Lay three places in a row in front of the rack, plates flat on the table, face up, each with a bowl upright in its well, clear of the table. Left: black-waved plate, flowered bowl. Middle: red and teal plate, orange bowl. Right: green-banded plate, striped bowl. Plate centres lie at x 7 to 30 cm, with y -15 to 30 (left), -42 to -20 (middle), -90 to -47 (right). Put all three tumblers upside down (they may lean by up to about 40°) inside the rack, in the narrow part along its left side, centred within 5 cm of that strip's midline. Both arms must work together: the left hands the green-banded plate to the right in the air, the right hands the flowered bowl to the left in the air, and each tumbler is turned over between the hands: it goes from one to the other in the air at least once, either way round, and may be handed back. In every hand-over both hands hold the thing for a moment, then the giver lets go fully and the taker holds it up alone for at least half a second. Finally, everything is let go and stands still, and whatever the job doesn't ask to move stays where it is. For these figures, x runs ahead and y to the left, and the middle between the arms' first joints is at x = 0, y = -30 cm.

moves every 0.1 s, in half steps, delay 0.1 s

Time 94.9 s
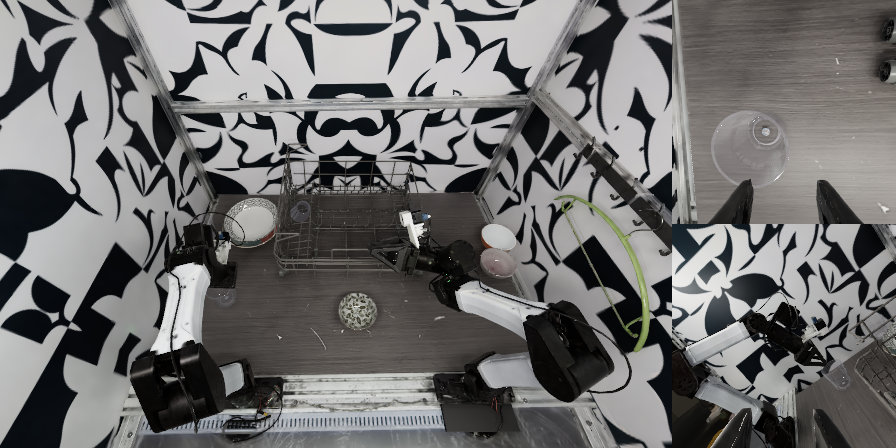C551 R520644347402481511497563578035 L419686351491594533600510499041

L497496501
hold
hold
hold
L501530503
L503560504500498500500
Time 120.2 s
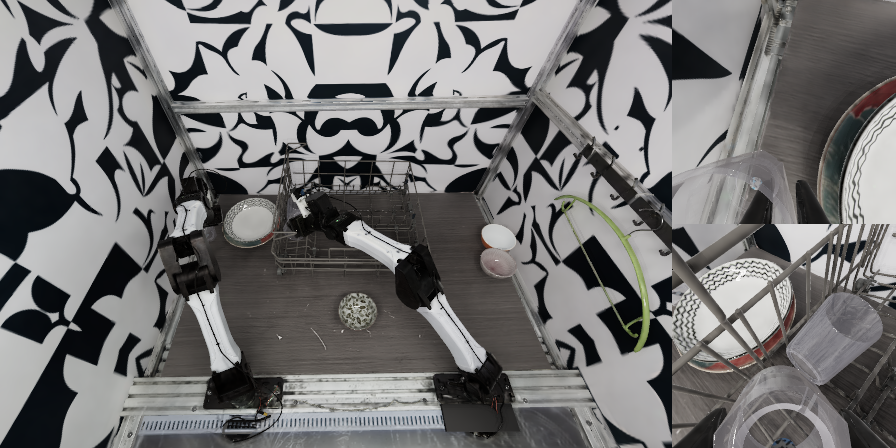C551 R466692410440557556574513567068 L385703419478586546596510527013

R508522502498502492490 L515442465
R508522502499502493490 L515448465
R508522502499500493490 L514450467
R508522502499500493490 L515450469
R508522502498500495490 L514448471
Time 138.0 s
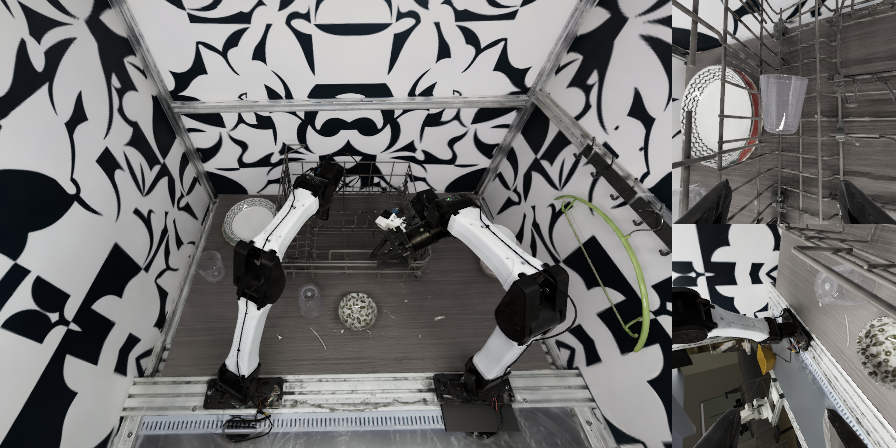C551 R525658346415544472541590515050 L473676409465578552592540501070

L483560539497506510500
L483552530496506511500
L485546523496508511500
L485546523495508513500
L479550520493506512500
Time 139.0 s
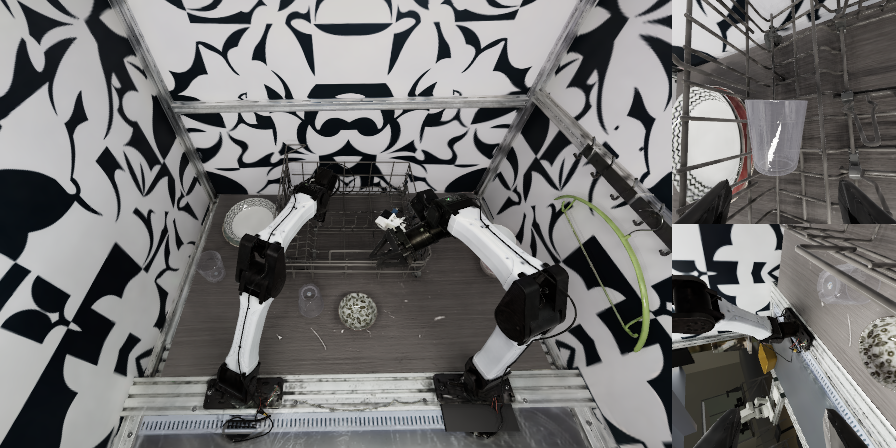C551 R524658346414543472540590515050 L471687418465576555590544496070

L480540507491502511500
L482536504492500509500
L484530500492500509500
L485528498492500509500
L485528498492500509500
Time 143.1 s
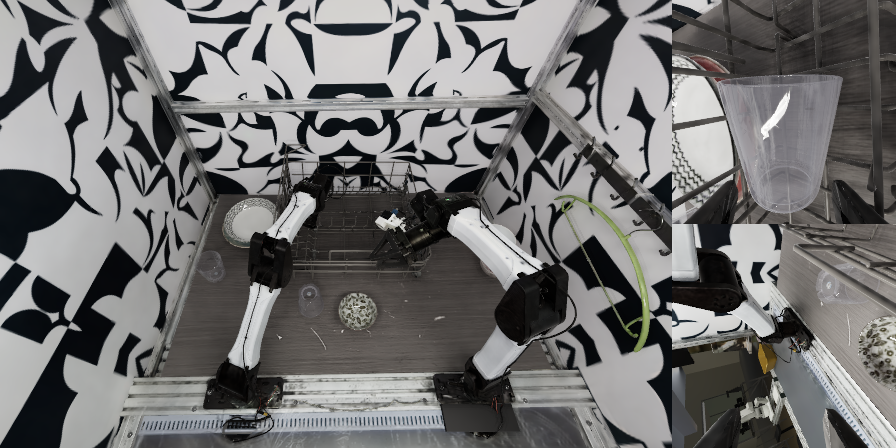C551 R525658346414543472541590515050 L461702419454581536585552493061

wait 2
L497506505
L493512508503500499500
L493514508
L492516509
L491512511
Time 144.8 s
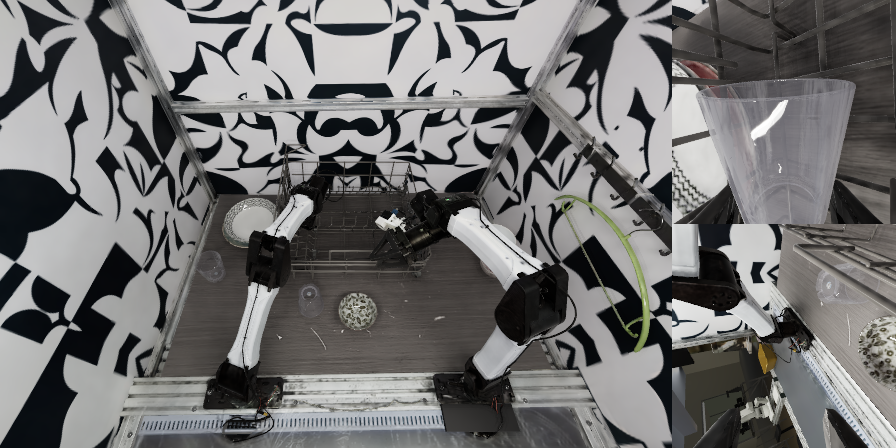C551 R525658346414543472541590515050 L459706421454581536585553491056

L500508504502498497495
L500500500500500500495
L500500500500500500495
L500500500500500500505
hold
L505490496
L511482492
L517470486
L524458481
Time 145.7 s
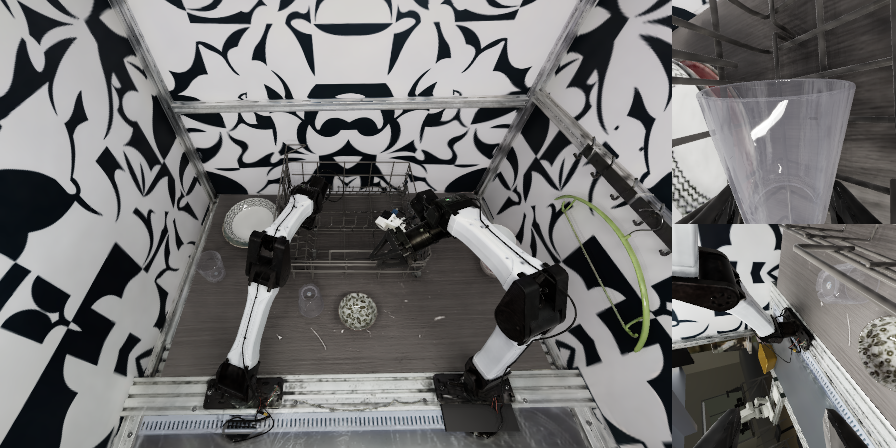C551 R525658346414543472541590515050 L459706421454581536585552491056

L527444476
L534434476
L537432470
L536428468
L523452472
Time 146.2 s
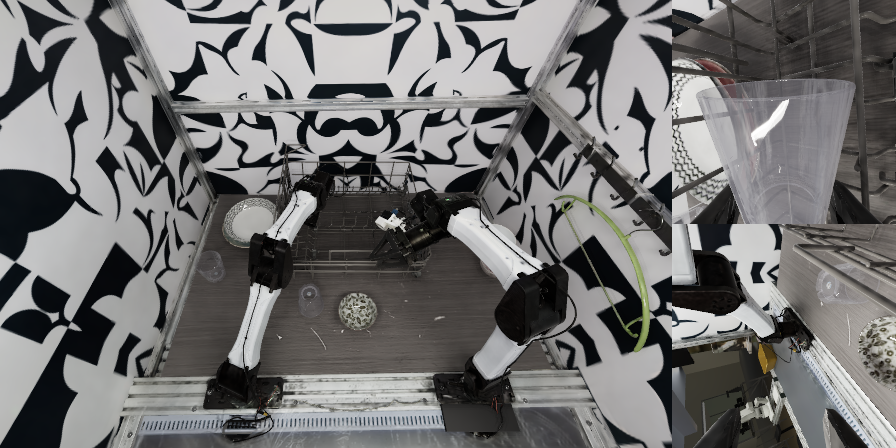C551 R525658346414543472541590515050 L464697418455581537586551492056

L511472476
L501490482497498505500
L500494488497498505500
L500492491
L500492491
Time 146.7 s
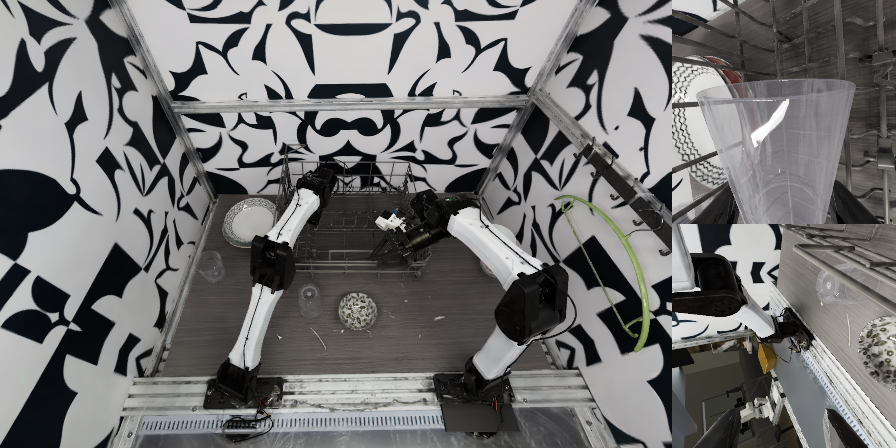C551 R525658346414543472541590515050 L466694416455582536586551491056

L501490494
L502488497
L503488499
L501490503
L498494503
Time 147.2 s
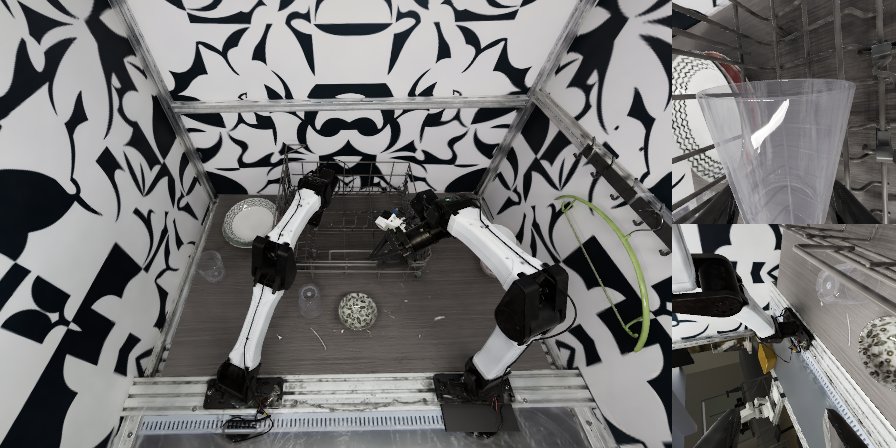C551 R525658346414543472541590515050 L466693415454582536585552491056

hold
hold
hold
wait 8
L518472469500506496500
L534442436499512493500
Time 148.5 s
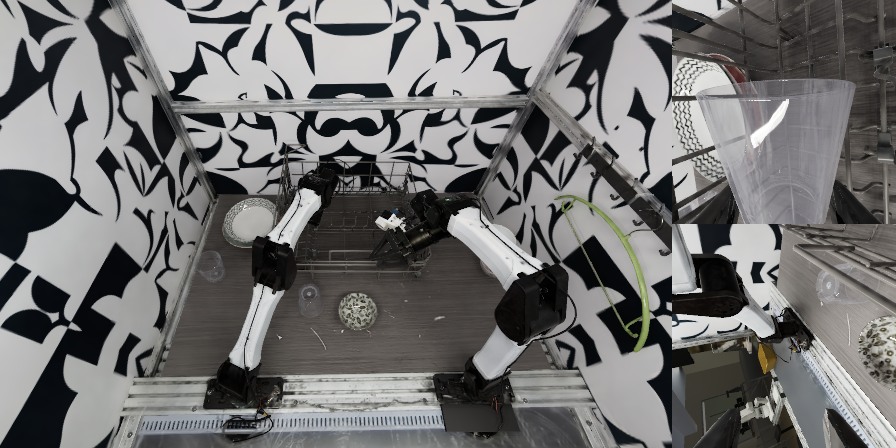C551 R525658346414543472541590515050 L466693415453581536585552491056

L548406410502518488500
L565356408514520478500
L553370443520516477500
L548384440515516477500
L546408427506516478500
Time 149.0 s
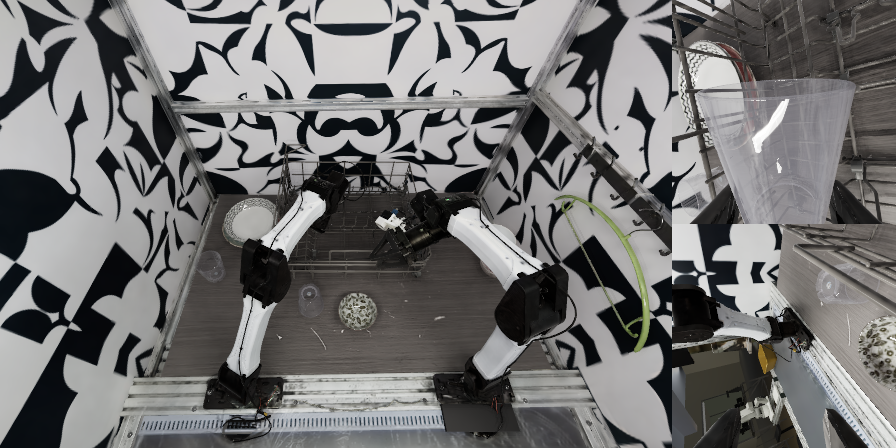C551 R525658346414543472541590515050 L474680400460582540585550482056

L553412406502522476500
L564396394502528471500
L557400390502530469500
L544416396501530470500
L532442399496530475500
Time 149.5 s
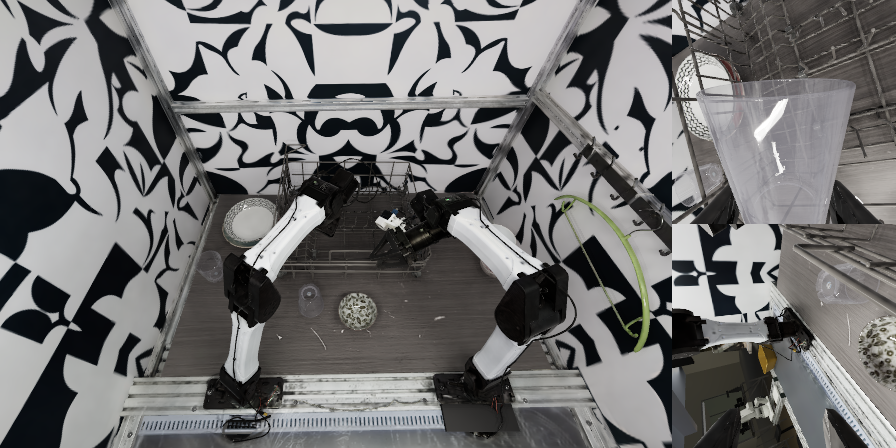C551 R525658346414543472541590515050 L484665385476585547587540472056

L522464428495522481500
L527470428494524478500
L526472421494526478500
L527470403493532475500
L527462423498526476500
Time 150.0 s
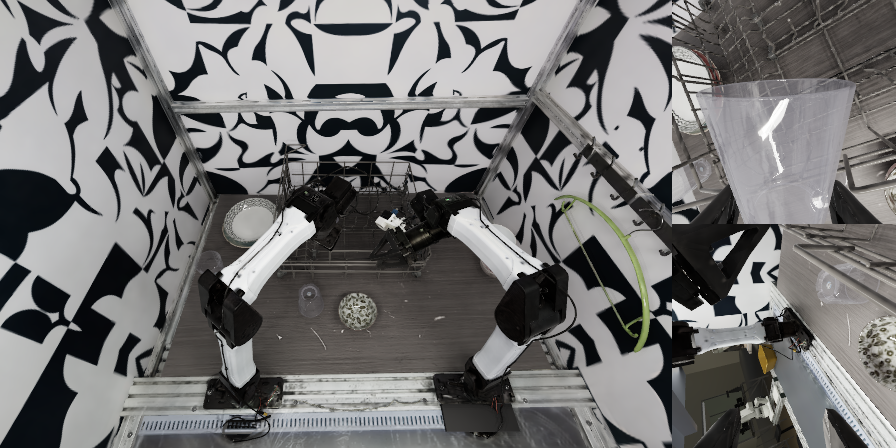C551 R525658346414543472541590515050 L486662370488589544586532459056

L526462425499526474500
L525472420496528475500
L524482404493532475500
L524476424497526477500
L526472425500526472500
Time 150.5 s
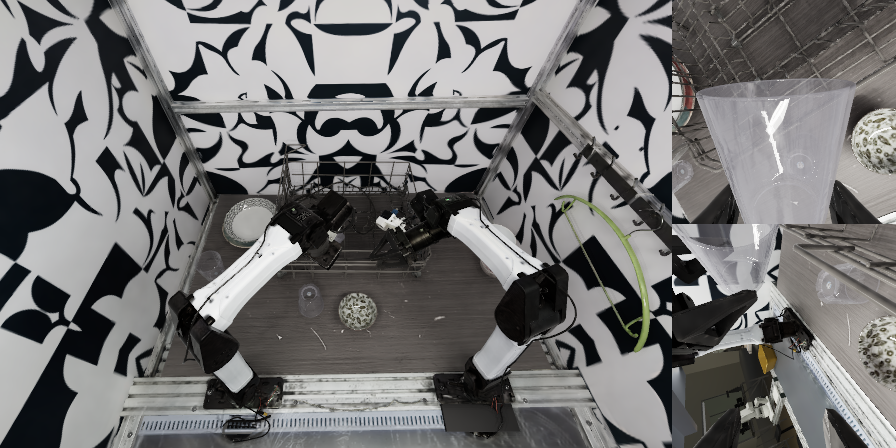C551 R525658346414543472541590515050 L489659355502591541581522446056

L528476422498528471500
L530484407496534470500
L528478431499526474500
L532480442504526472500
L536488452507524472500
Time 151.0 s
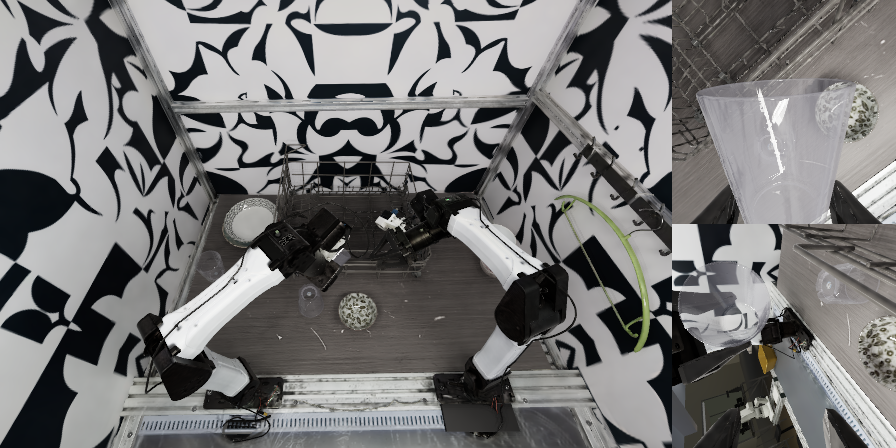C551 R525658346414543472541590515050 L491658342517591538575513435056

L538494448507526472500
L538486453507524472500
L539480471510522469500
L539484483511518472500
L535488490513516473500
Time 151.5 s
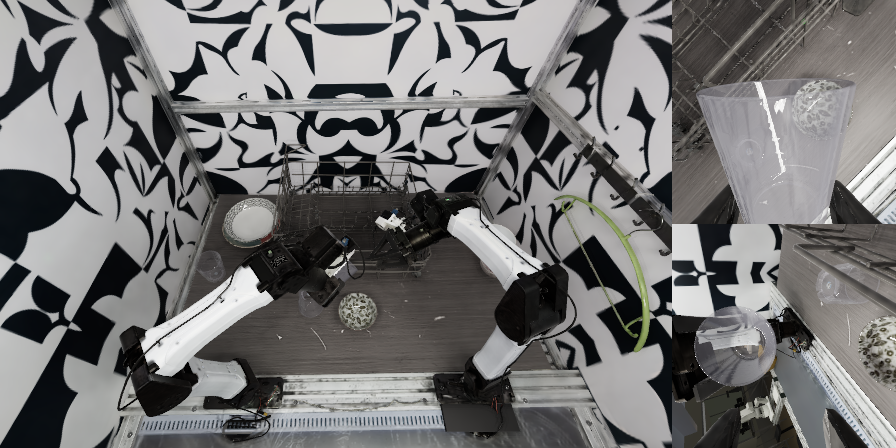C551 R525658346414543472541590515050 L495660335528588538569509428056

L537486491515516474500
L536484493515516474500
L538480494515516474500
L535478495514516476500
L531476494510514478500
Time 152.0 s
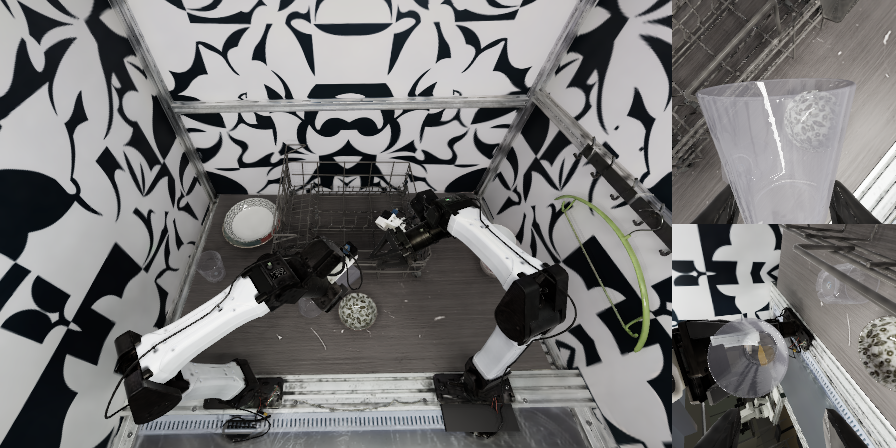C551 R525658346414543472541590515050 L498663334535584541566508426056

L525472493509512480500
L521470491508510482500
L518472489507510483500
L516474488504510484500
L512478491502508488500
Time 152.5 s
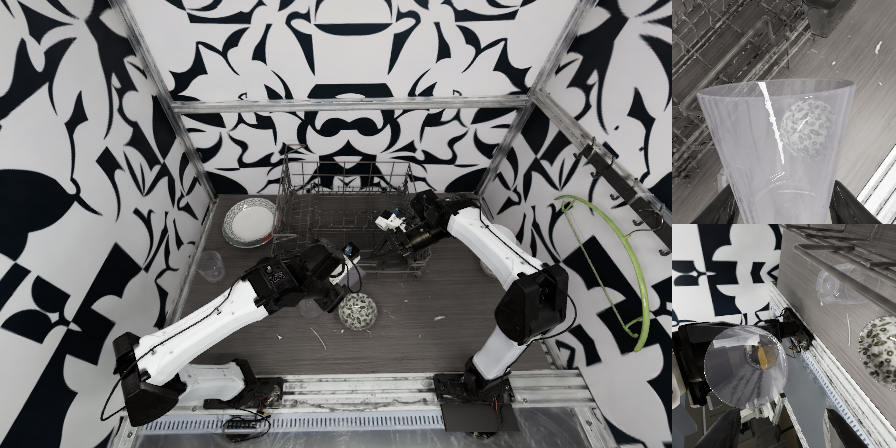C551 R525658346414543472541590515050 L500662334540581543565508424056

L510488494502506492500
L505496498
hold
hold
hold
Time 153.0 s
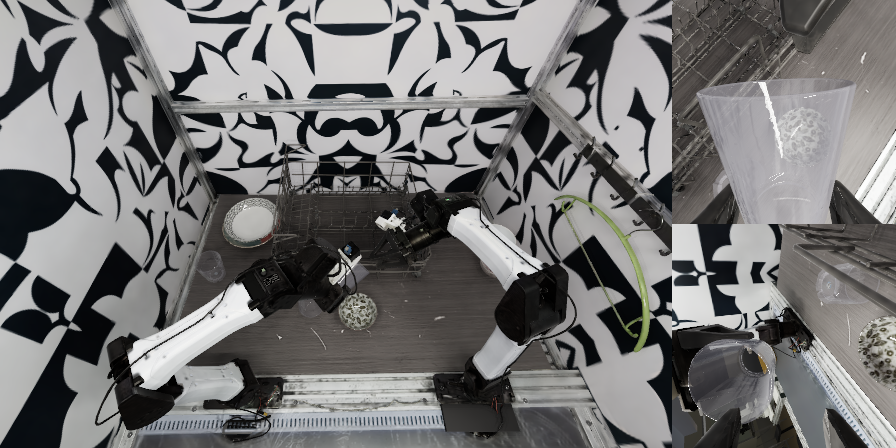C551 R525658346414543472541590515050 L501660333546578542562506422056

hold
R486500497500500500489
R473502494502500501489
R464502491502502501494
R459500491504502505500
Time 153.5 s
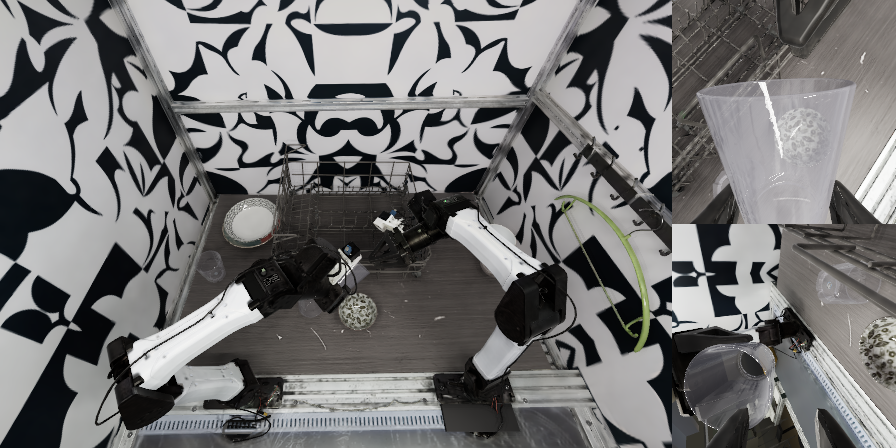C551 R523659345415543471541590514039 L502660333546578542562505422056

R461498496507504504500
R464500503507504504500
R474500506505504503500
R477502508505504503500
R481502505506504501500
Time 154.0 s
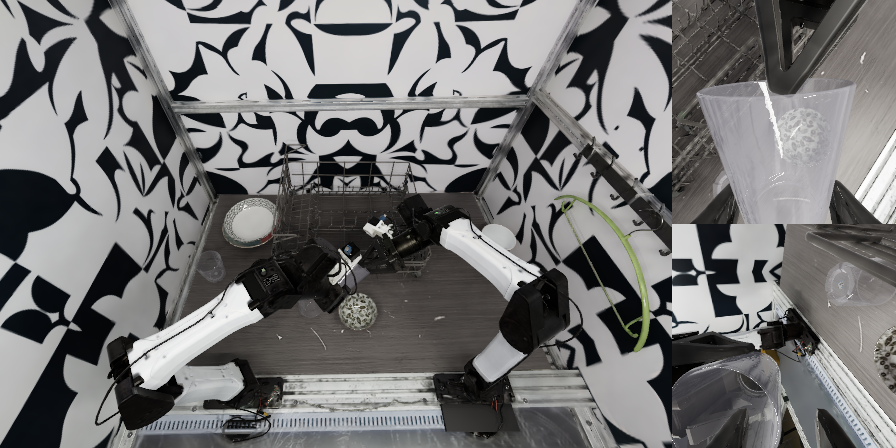C551 R516661343414542471540591513039 L502660333546578542562505422056

R480500503506502501500
R480500503506502501500
R480500503506502501500
R481502501506502501500
R483500502506502501500
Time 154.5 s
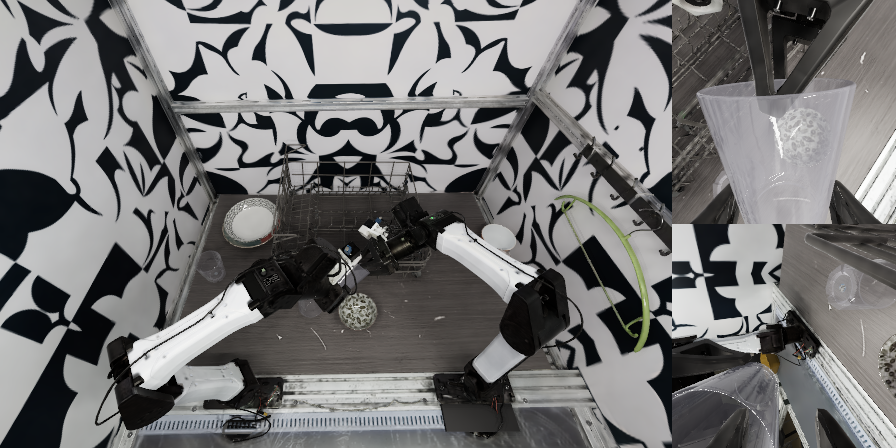C551 R513663342414542471540591513039 L501660333546578542562505422056

R488496505508502502500
R493494508507502504500
R496492507507502504472
R497492505506502501472
R498490503506500501485
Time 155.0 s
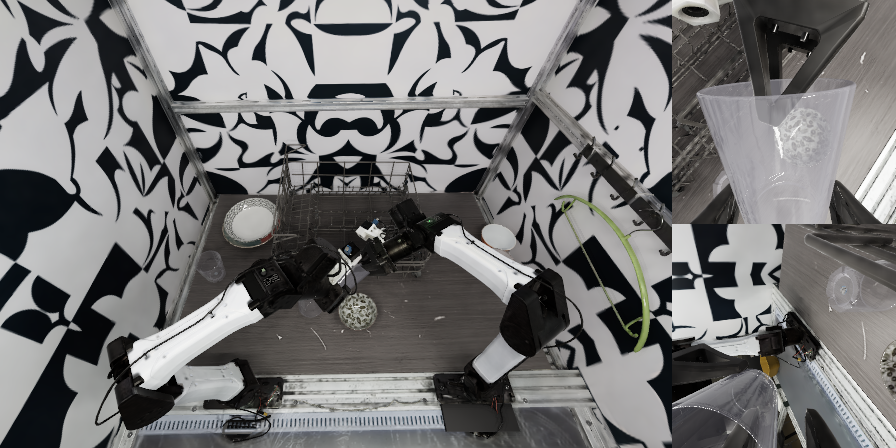C551 R511663342414542471540591513019 L501660333546578542562505422056

R501496507
R501496507
R499496506
R499496506504502500488
R500496504504502500488
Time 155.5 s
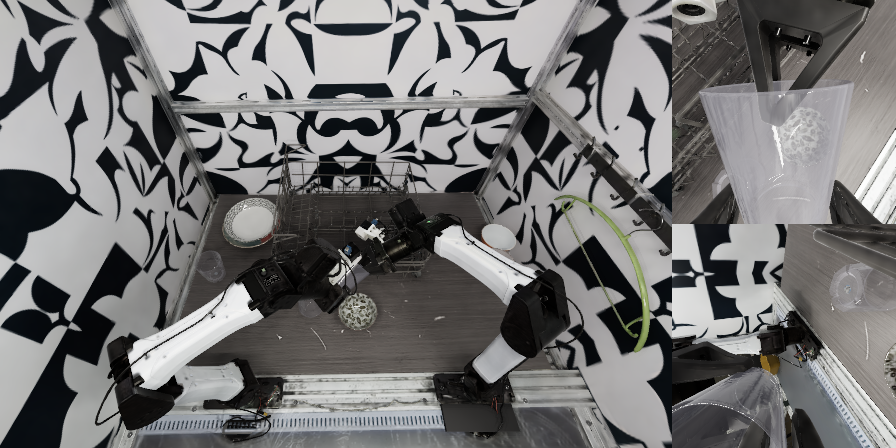C551 R511663342414542471539591514010 L501660333546579542562505422056

R502500505503502499492
R500500504503502499492
R500500504502502501492
R500500504
R500500504
hold
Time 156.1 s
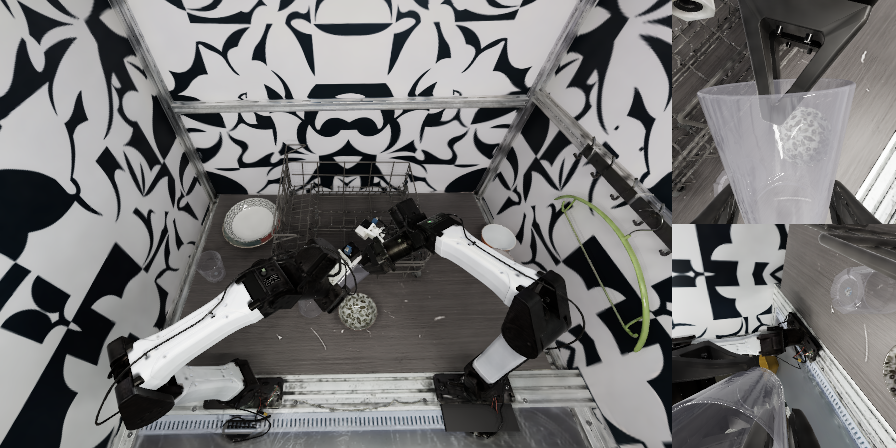C551 R511662342414542472539591516008 L501660333545578542562506422056

hold
hold
L501500498498498499532
L501500498498498499532
L501500498498500499519
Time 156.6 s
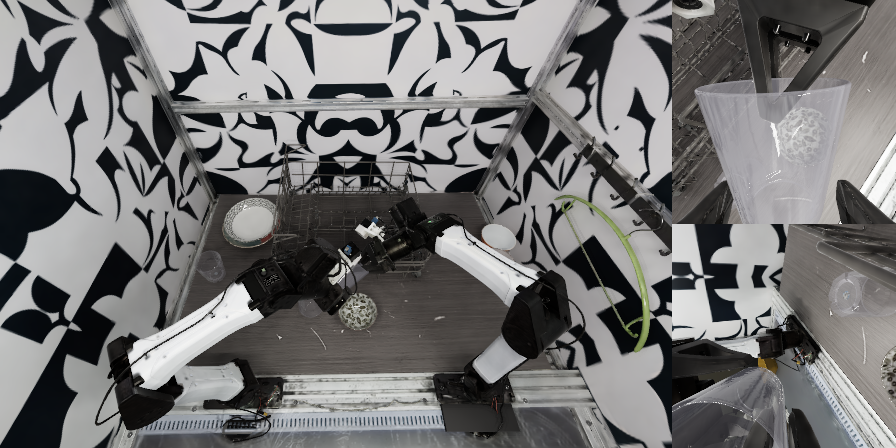C551 R511662343413543474540590516008 L501660334545578543563506422077

R501500489
R500498488495496502492
R500498488496496503492
R500496488 L487476486
R500496488 L471452474
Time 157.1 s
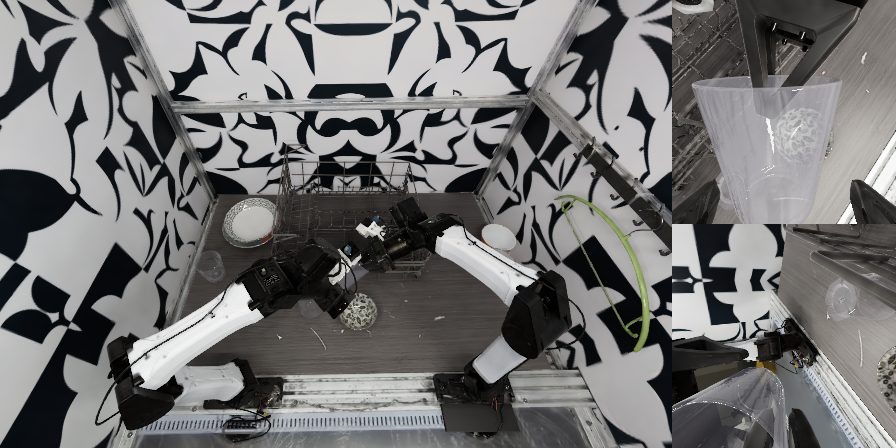C551 R511663344413543475540590516008 L501660333545579542563505422086

R499496490 L474454476
R500496491 L467454472497496494500
R498498495 L464464470492494491500
L471480482486488480500
L480488491484484468500
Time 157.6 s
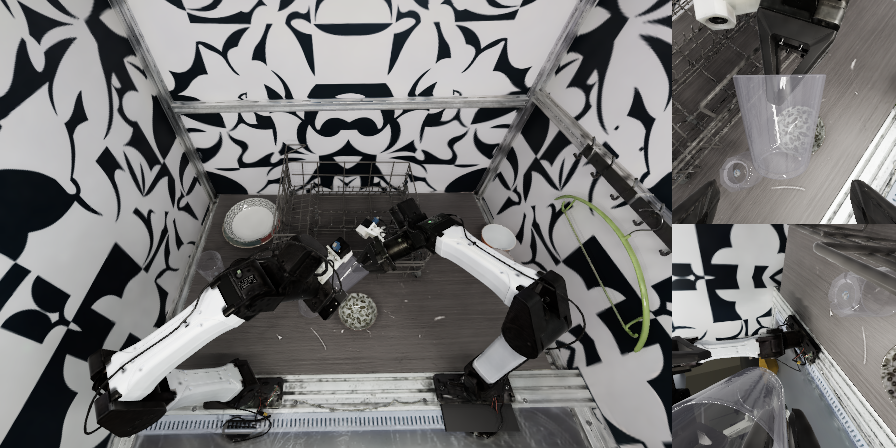C551 R511663343413542473539591515008 L496650329549576543564502423086

R499484511506508510492 L487500502480480461500
R499470522512516520492 L499512506480482459500
R493462533517522530492 L510508510480482454500
R484454548522526538492 L514502512482482451500
R478458559523528541492 L514496512484482447500
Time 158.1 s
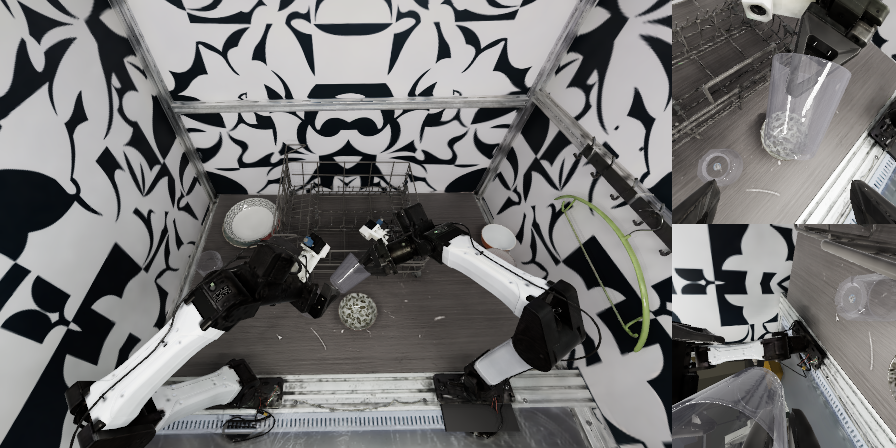C551 R511662342409536479533593516008 L491650329560568542572478434086

R473460565524530543492 L513492514485482446500
R472458567527530545492 L513490514485482446500
R473450568531532547492 L514488517484482447500
R473442568534536546492 L514488517486484448500
R475444569533538548492 L511488518486482447500
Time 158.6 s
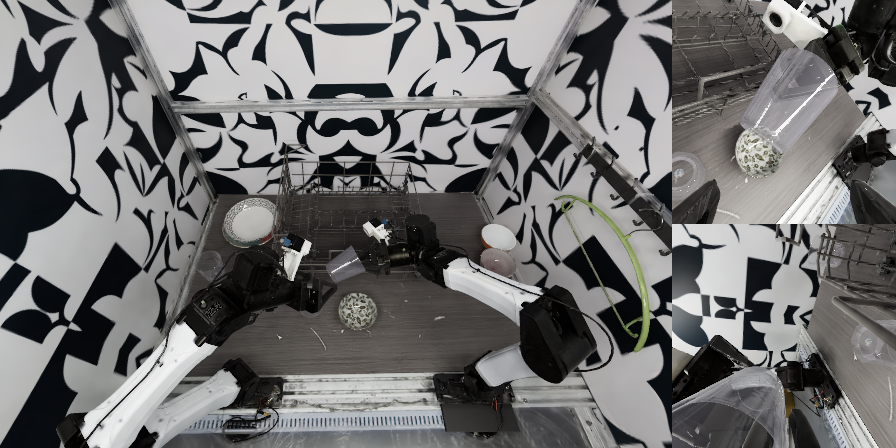C551 R508661348402517495516597520008 L490651330572553545569450448086

R479454557525530537492 L506490517486482447500
R486464545518522526492 L506486517486482447500
R494464536513516519492 L505482519486482447500
R496472528511514513492 L505482519486482447500
R497484526507512508492 L503482520486480447500
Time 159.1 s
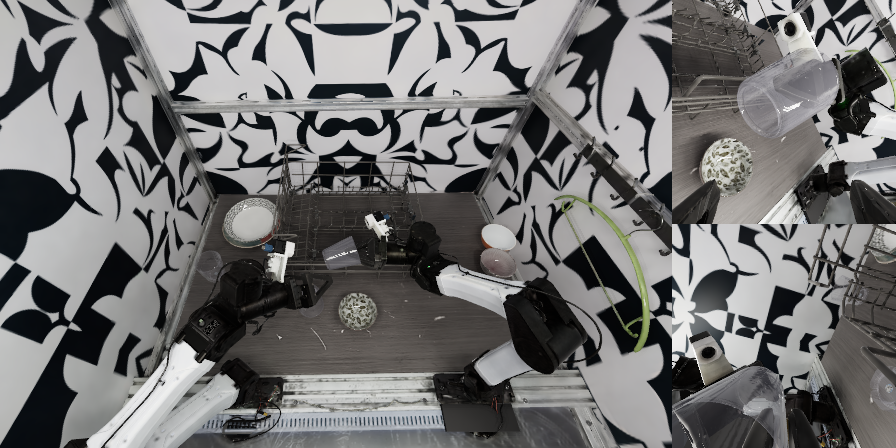C551 R506657353400502504503596529008 L489651331579534551556426463086

R497490526503512506492 L501486519486480447500
R497494521502510505492 L498482520486478447500
R497494517503508504492 L494482522486476447500
R498494508503504502492 L493480524486474447500
R498494503 L491482525488474447500
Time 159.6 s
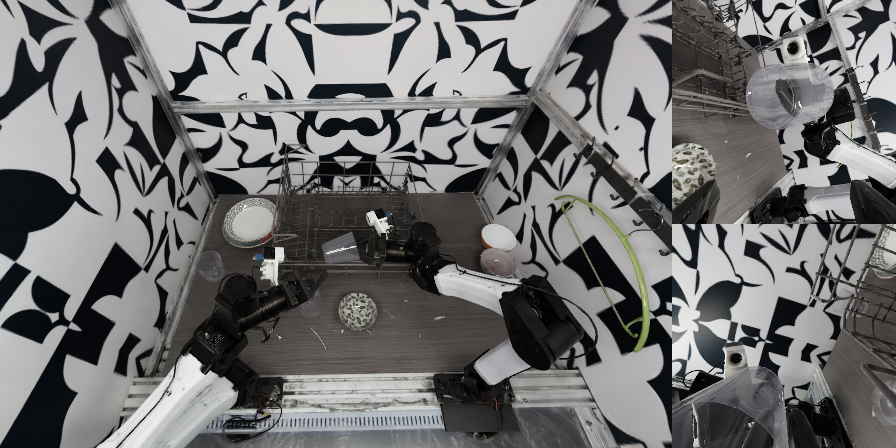C551 R505656356400499510502595530008 L489652333580517557534409479086

R498496499 L492482523489474446500
L487482523487472445500
L486480522487472445500
L482478524487470445500
L481480526487468445500
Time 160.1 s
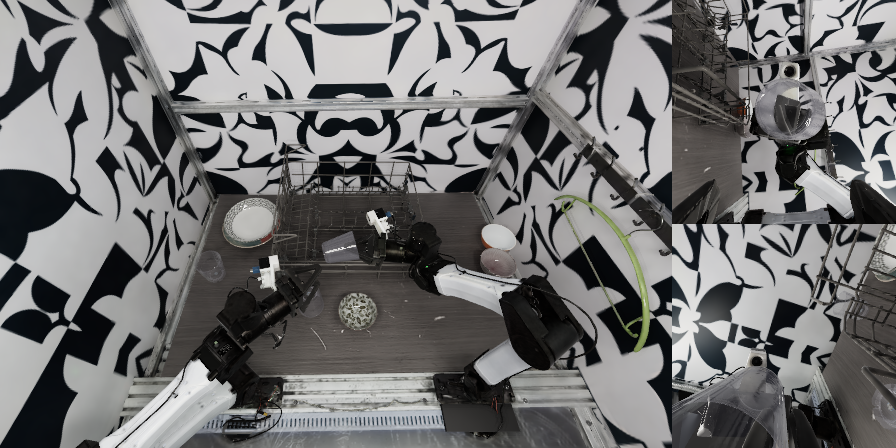C551 R505656356401499510502595530008 L489652335575501566508401492086

L479484525487468445500
L479486520491474458500
L480486519495480472500
L484488516500486484500
L490496510500492491500
